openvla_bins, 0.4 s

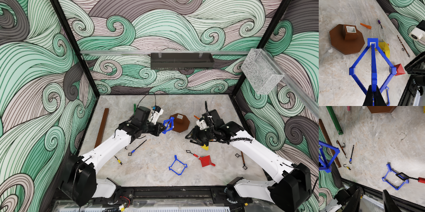R 161 178 775, -59 36 72, 74 60 31, 34. L 24 121 793, 72 12 68, 67 12 -73, 4. Camera 876, 1 -65 -76

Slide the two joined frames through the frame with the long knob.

113 147 139 123 143 83 93 89 115 141 181 129 149 0
